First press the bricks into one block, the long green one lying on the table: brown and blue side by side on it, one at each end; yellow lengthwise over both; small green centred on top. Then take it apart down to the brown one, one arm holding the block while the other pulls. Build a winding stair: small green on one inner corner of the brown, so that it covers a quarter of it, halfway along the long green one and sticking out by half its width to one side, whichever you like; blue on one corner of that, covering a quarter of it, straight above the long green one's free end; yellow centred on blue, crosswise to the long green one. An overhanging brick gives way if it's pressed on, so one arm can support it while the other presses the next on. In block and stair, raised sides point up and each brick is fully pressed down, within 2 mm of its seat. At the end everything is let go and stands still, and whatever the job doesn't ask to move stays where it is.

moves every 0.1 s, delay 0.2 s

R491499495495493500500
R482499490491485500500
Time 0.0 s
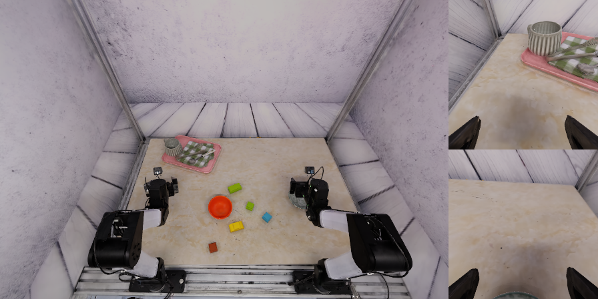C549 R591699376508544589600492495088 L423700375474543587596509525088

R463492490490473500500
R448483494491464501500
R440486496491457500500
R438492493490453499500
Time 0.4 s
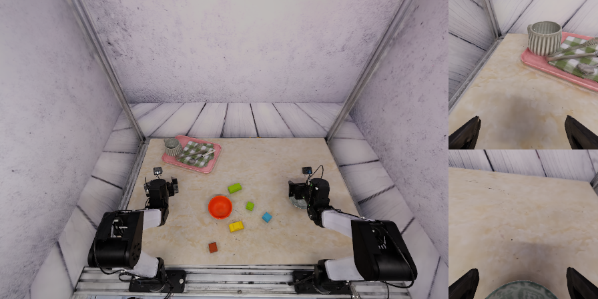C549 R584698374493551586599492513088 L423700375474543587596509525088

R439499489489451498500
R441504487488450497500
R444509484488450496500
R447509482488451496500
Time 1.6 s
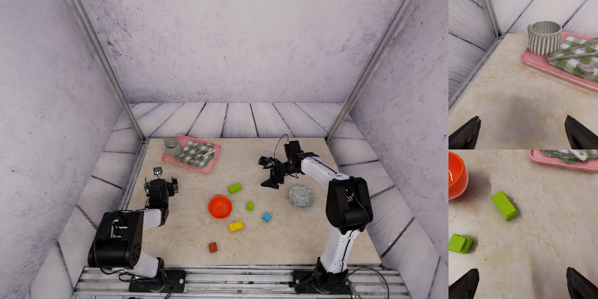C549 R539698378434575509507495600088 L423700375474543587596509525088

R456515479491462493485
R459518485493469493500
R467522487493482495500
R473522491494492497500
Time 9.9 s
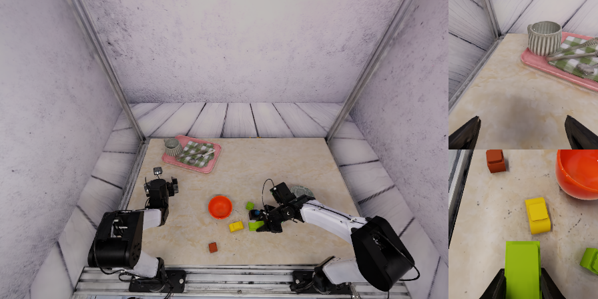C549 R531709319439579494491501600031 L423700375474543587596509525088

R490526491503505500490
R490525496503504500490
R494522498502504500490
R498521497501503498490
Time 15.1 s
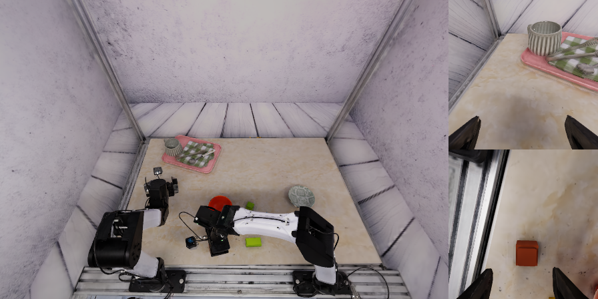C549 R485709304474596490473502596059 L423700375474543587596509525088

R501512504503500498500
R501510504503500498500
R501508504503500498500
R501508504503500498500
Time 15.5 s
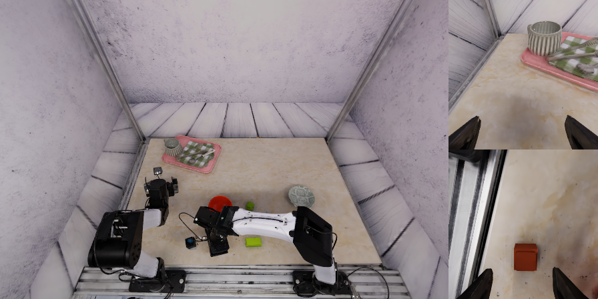C549 R485710304474596491473502596059 L423700375474543587596509525088

R501508504503500498500
R501507504503500498500
R501505502
R500502501
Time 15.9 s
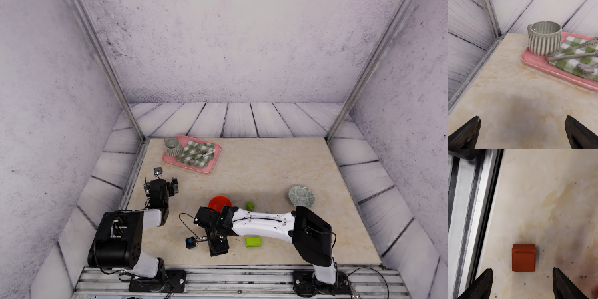C549 R485712305475597492473501596059 L423700375474543587596509525088

hold
hold
hold
hold
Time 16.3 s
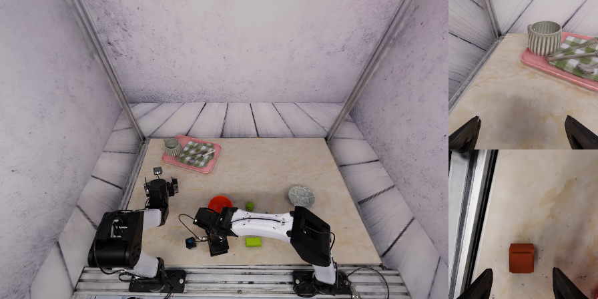C549 R485712305476597494473500596059 L423700375474543587596509525088

R497506500500500502500
R495511500
R495511500
R496511500
R497508500
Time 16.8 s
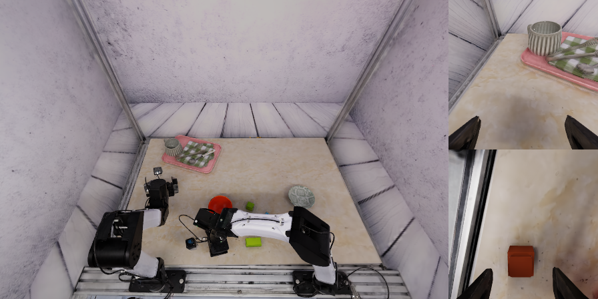C549 R485715305475597494473499596059 L423700375474543587597509525088

R499508499
R499508499
R500508499
R501508499499501500500
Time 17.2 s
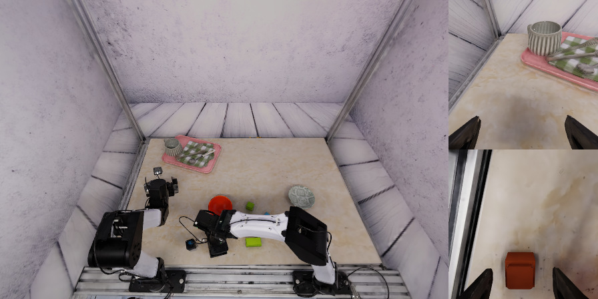C549 R484718305475597494473499596059 L423700375474543587597509525088

R501506499
R500504499
hold
hold
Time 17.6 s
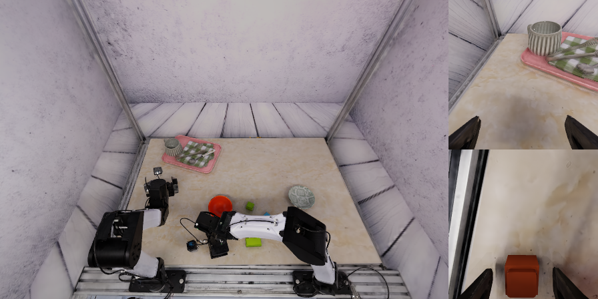C549 R485720305475597494473499596059 L423700375474543587597509525088

hold
hold
hold
R501500499499500499460
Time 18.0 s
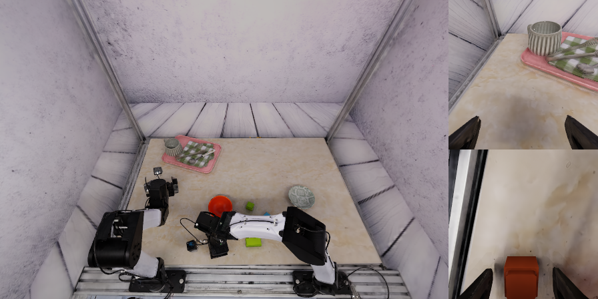C549 R485720305475597494473499596059 L423700375474543587597509525088

R500500499499500500460
R500500499499500500460
R500499499499500500470
R500499499500500500470
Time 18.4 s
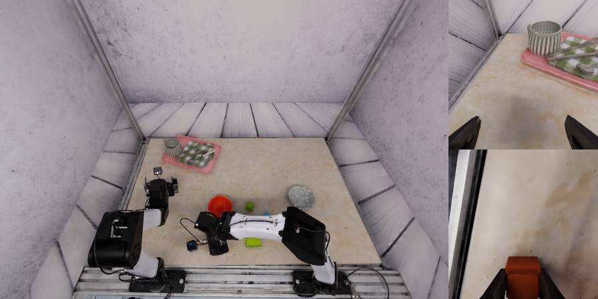C549 R485720305475597494474499596030 L423700375474543587597509525088

R500499499500500500470
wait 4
R503491499499500498490
R506483498499500497490
R514471502499502499490
R519461506501505502490
R536460510502507505490
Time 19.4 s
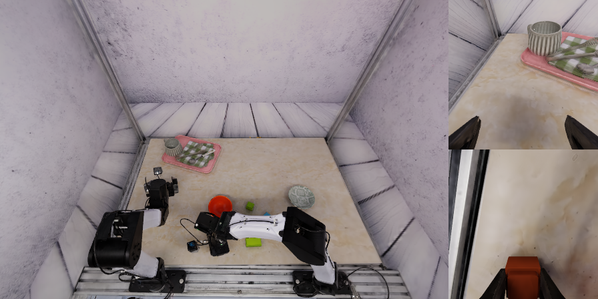C549 R487720304479597492474502597030 L423700375474543587597509525088

R552464511502509505490
R563476513502511503490
R561484512501510502490
R555488509501508502490
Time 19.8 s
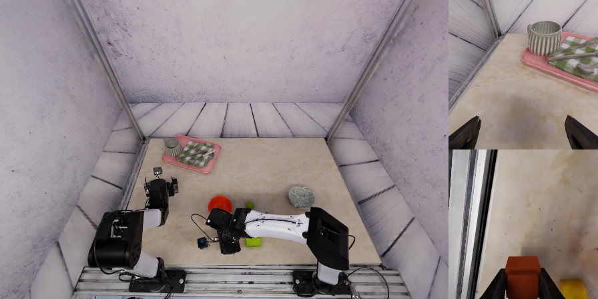C549 R502711305477597494481501598030 L423700375474543587597509525088

R551489508502507502490
R543489508502504503490
R538490507502502503490
R531494508502500503490
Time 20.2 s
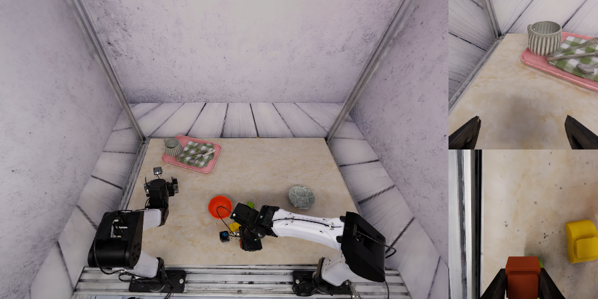C549 R520709307476597497492502600030 L423700375474543587597509525088

R526498507503499503490
R516503506503498503490
R509506506503498503490
R502505507503498503490
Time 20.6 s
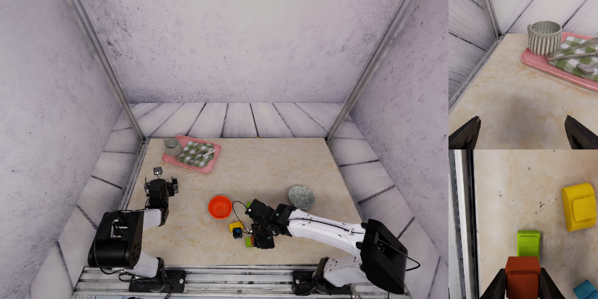C549 R530709308476597497495502600030 L423700375474543587597509525088

R500504508503498503490
R499502507502498503490
R500503506502499502490
R500504505
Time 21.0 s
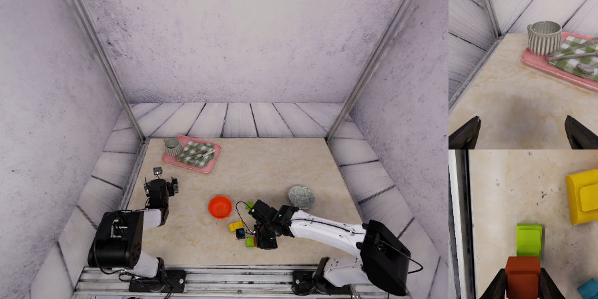C549 R531711309475597498495501600030 L423700375474543587597509525088

R501504505
R501503505
R501502505
R500501504
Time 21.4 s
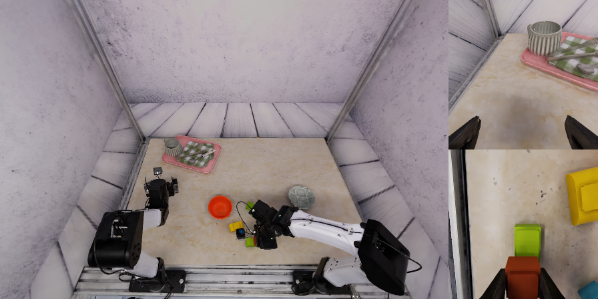C549 R531713309475597498495501600030 L423700375474543587597509525088

R500501504
R500500504
R501500504
R501500503
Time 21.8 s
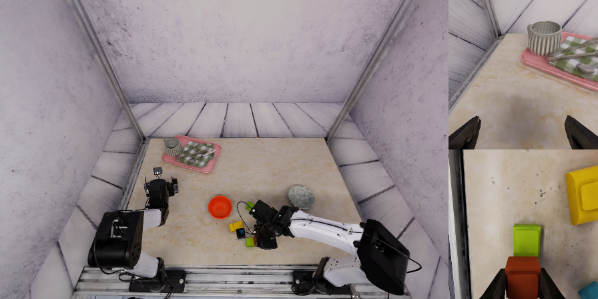C549 R531713310475597498495501600030 L423700375474543587597509525088

hold
hold
R499498501
hold
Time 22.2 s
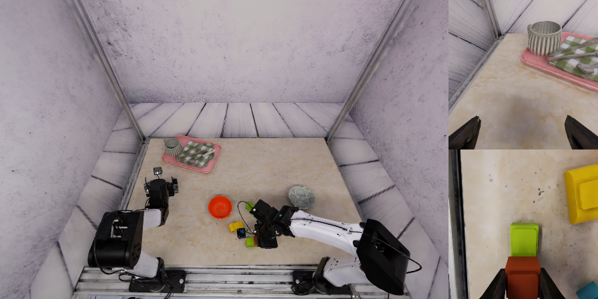C549 R531714310475597499494500600030 L423700375474543587597509525088

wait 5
R499500500
R498501501500501501490
R498501500
R499501500
R499502499
R500502499
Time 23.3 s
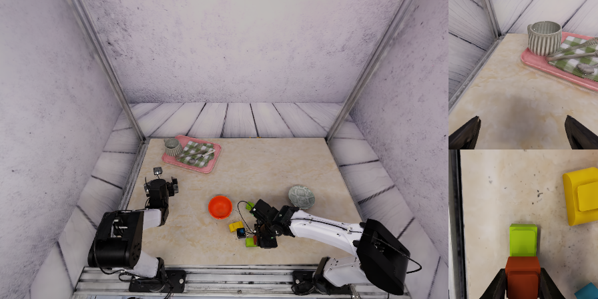C549 R531713311474596499494499600030 L423700375474543587597509525088

R500503499
R500503499
R500503499
R501503499
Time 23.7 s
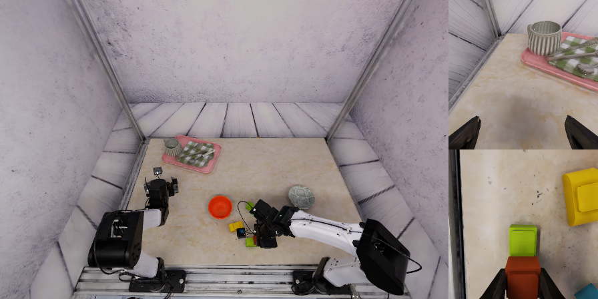C549 R531714311473596499494499600030 L423700375474543587597509525088

R502504498499501498490
R502504498
R503504498
R504505497499501497490
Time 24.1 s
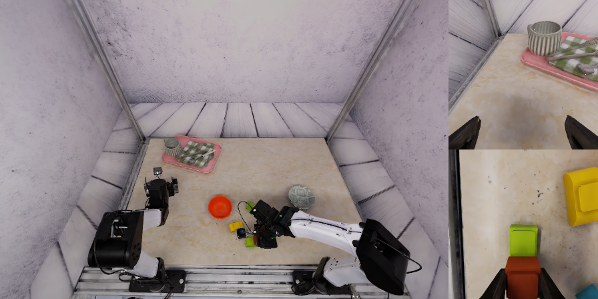C549 R531714311473596499494499600030 L423700375474543587597509525088

R504505497499501497490
R503504498499501497490
R501502500499501498490
R499500501500501499490
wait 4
R506505498498501496490
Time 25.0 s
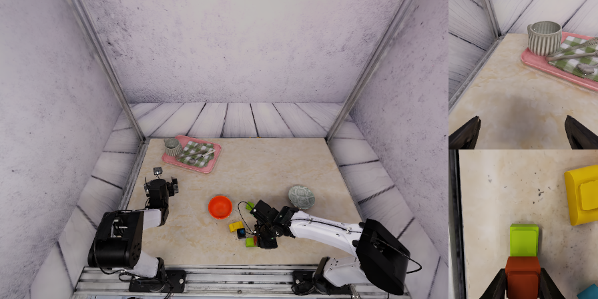C549 R531714310474596499494500600030 L423700375474543587597509525088

R512509495497501493490
R522515489495501488490
R533522483493501483490
R533523482493501481490
